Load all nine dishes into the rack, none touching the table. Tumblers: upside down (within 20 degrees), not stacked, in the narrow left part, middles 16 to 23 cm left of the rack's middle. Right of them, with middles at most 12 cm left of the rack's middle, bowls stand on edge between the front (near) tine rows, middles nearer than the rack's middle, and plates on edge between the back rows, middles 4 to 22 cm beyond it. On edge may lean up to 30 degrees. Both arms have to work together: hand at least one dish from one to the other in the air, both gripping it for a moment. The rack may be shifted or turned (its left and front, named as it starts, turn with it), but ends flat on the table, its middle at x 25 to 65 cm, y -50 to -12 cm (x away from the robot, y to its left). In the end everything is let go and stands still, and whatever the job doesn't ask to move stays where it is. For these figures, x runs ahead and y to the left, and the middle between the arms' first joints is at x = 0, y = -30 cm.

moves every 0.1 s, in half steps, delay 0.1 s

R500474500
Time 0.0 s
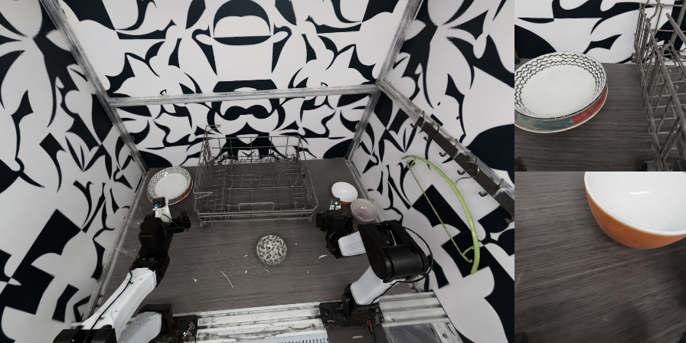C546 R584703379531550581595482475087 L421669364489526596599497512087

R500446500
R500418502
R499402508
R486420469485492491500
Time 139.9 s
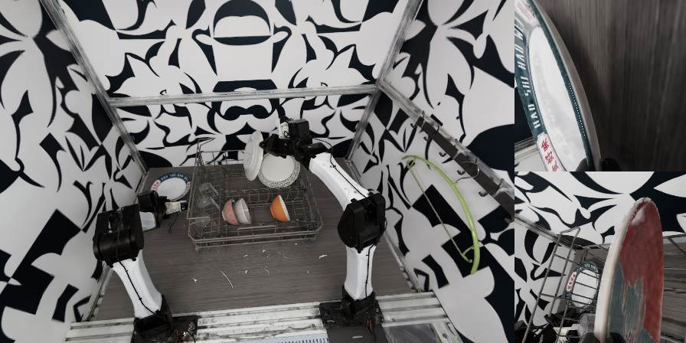C546 R504639416428541556565569532004 L390708400493558581506582443004

R499500482516492507498
R501484482518492507498
R503478484520492507498
R503478484518492507498
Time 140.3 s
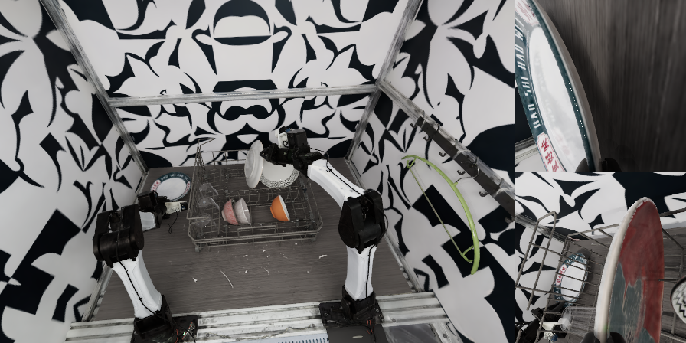C546 R504646416427541555564570533004 L390708400493558581506582443004

R505484484516492505498
R503490484514492505498
R501494482512494503498
R499496480512494501498
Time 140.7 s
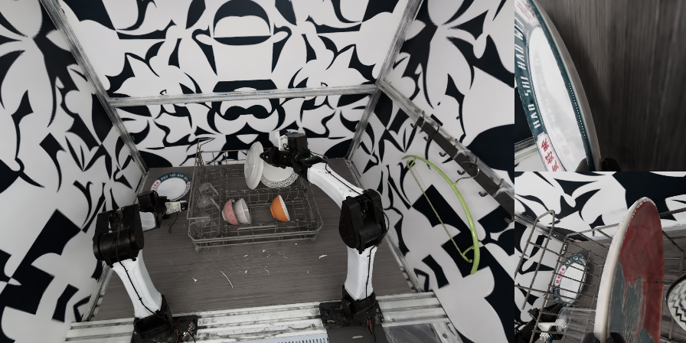C546 R504650417427539556563569535004 L390708400493558581506582443004

R497498480510494499498
R495498480512492497498
R493500480512492495498
R495498482510494495498
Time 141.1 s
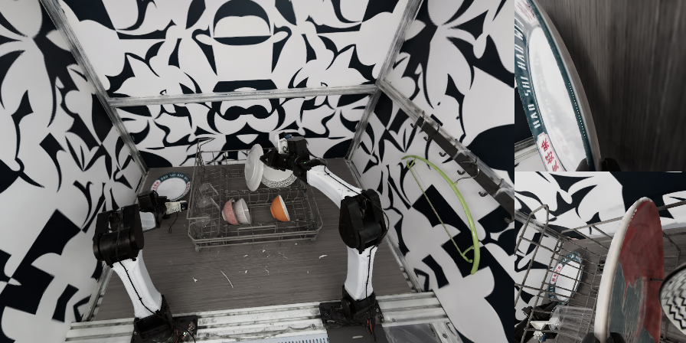C546 R504652416427539556564568537004 L390708400493558581506582443004

R495494480508494497498
R495492480506494496498
R497492482504496498498
R497492482504496498498
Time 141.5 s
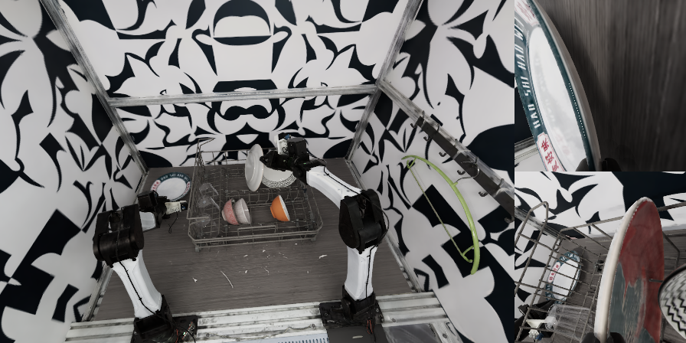C546 R504653416427539556564566538004 L390708400493558581506582443004

R497492482
R497490484
R499488486
R499488490
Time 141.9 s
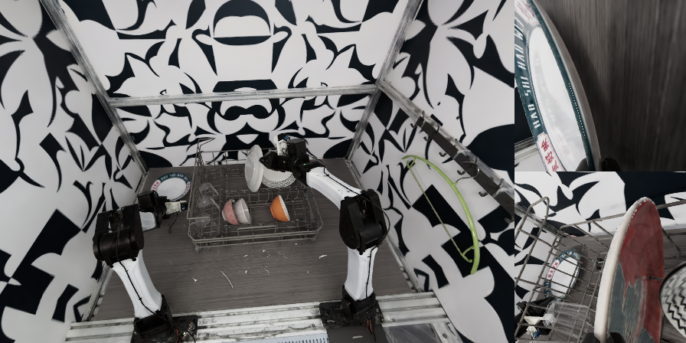C546 R504653415426539556564565540004 L390708400493558581506582443004

R498492494
R498496496
hold
R500504500
